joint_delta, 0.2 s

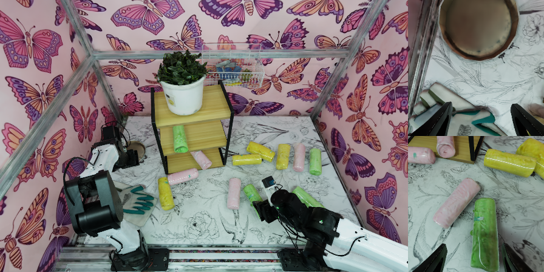R joints 54 41 24 -30 19 21, 179 -147 119, 64 34 -69, 44 -90 -3, 66. L joints 17 93 66 -42 0 1, 349 415 107, 34 10 -93, 30 -95 0, 69. Camera -129 66 867, 64 1 -77, 0 -100 -1

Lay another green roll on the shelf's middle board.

R506476488422504519501 L500500500500500500501
